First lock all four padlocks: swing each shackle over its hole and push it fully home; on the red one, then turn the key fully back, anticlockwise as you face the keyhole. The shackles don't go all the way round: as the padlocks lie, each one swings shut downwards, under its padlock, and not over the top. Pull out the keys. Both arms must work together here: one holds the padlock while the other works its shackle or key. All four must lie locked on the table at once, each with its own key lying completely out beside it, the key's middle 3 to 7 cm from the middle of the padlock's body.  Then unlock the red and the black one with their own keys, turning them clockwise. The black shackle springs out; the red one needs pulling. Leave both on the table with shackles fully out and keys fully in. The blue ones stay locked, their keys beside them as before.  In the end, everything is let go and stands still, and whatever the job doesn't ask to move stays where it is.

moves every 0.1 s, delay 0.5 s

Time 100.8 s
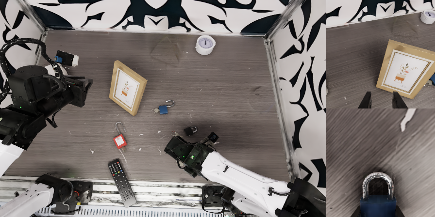C571 R529691270516597519573501431037 L436634324530559575594492468028

L496484506503500496500
L498484505503501496500
L499485503503502497500
L501485503503502497500
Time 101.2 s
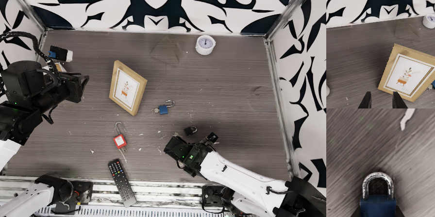C571 R529692269517597518572501431037 L434632326530559575595489471028

L502486502503503498500
L502487502503503498500
L502487502503503498500
L502488501503502498500
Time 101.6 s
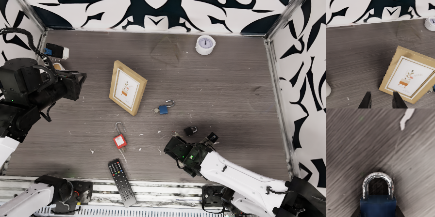C571 R529692269517597518572501431037 L432632327529559576595488473028

L502492501502502499500
L501496500
L500498500
hold
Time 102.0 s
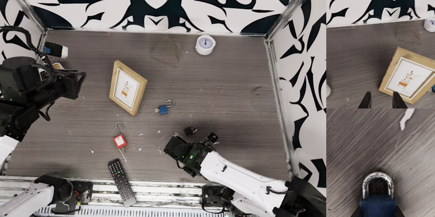C571 R529692269517597518572501431037 L432630328530558576595487472028

hold
hold
R500500500500499500516
R500500500500499500516
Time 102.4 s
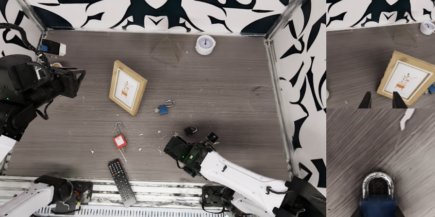C571 R529692269517597518572501431037 L433628328533556576594485470028

R500500500500499500515
hold
hold
hold
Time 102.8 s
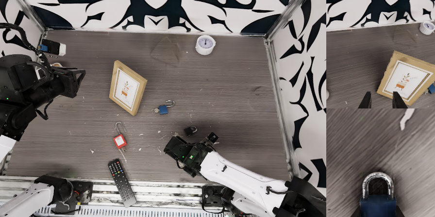C571 R529692269517597518572501431045 L433628328533556576594486470028

R499489501 L499500500501499500484
R498478502 L499500500501499500484
R494466503500497500500 L499500500501499500491
R489458505501496502500
R483462505500491501509
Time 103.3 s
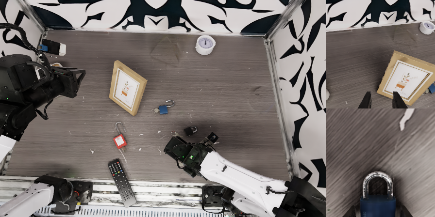C571 R529692269517597518572500431052 L433628328533556576594486470028

R480470503499486500509
R473479503498482499505
R468486503498479499500 L500502500
R464489504498478499500 L500502500
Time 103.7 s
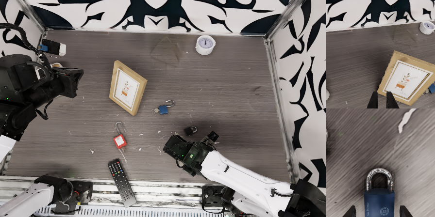C571 R527685270516597519573501432052 L433628328533556576594486470013

R461489505498477501500
R459488507498477502500
R458488507498477502500
R457488506498478503500
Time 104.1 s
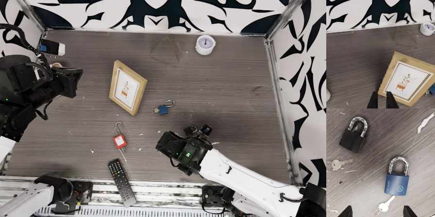C571 R520678272513597521583500444061 L432628328532556577595487470013

R456489504498478503500
R455490504498478503500
R454492504498478503500
R452496505498477503500
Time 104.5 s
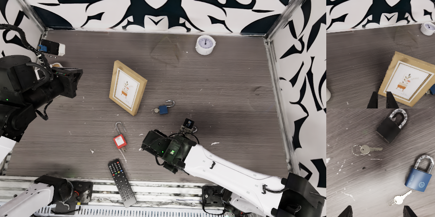C571 R509676275510597522593498464061 L432628328532556577595487471013

R451499505498476503500
R449502505499476504500
R446504505499476505500
R458501504499482506500
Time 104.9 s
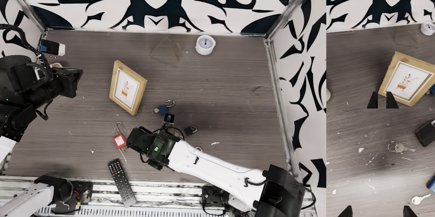C571 R495674277506597523599497487061 L432628328532556577595487471013

R456501505499482506500
R453501505500481506500
R458499504500484506500
R458501503500484506500
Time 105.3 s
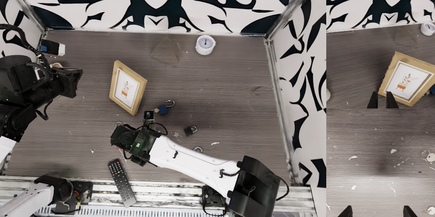C571 R483677279502597523599495509061 L432628328532556577595487471013

R461500503500485506500
R459499505500485506500
R467498503499488506500
R471497502499490506500
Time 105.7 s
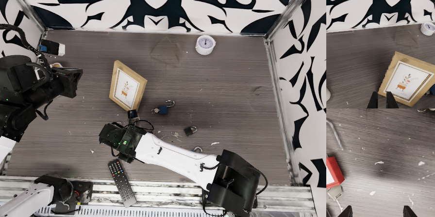C571 R474679281499597523597496523061 L432628328532556577595487471013

R473497502499491506500
R472497502500491506500
R473497501499492506500
R474496500499493506500
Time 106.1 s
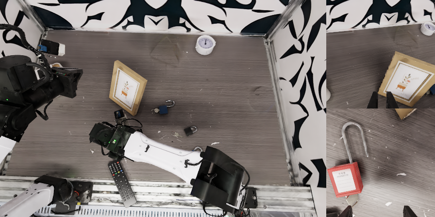C571 R467681282496597523593495535061 L432628328532556577595487471013

R475495501499494506500
R476496501499494506500
R478497501499494506500
R480497500499495506500
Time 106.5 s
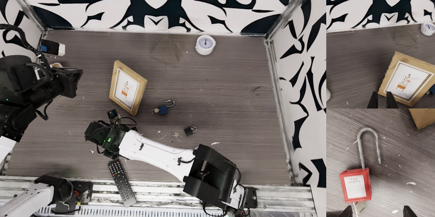C571 R463682283495597523591495542061 L432628328532556577595487471013

R482495499499496506500
R482494499499497506500
R483493500499498507500
R484493500499498506500
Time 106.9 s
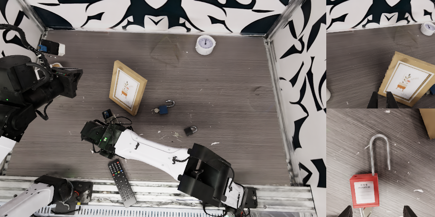C571 R460683284493597523588495547061 L432628328532556577595487471013

R485494500499499506500
R485494500499499506500
R487495500499499505500
R491497500499499504500
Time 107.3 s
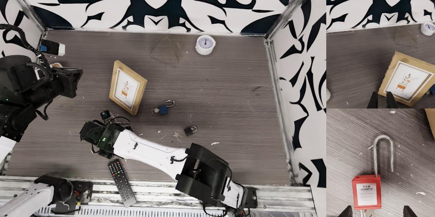C571 R459683284493597523588495548061 L432628328532556577595487471013

R495499500
hold
hold
hold
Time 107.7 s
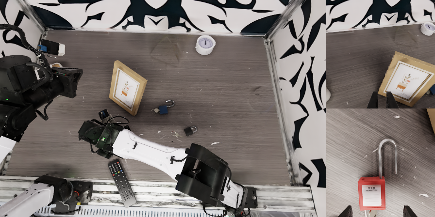C571 R456682284490597523587498549061 L432628328532556577595487471013

hold
hold
R503506500500499500500
R504511499500498500500
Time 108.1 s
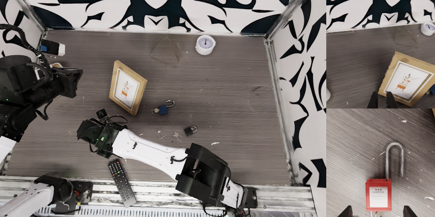C571 R455681284487597522587500549061 L432628328532556577595487471013

R504517498
R504518499500498499500
R502513500
R501513500
R502514500
R502516500
